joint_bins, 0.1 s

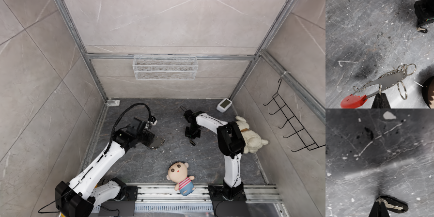R joints 24 122 87 -60 -2 41, 337 -143 26, -10 0 -100, -28 -96 3, 2. L joints -30 66 60 -47 7 0, 257 131 216, 45 -41 -79, -57 -82 11, 2. Camera -96 75 905, 63 -1 -78, 0 -100 1

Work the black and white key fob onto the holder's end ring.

134 120 114 144 140 132 0 128 128 128 128 128 128 1
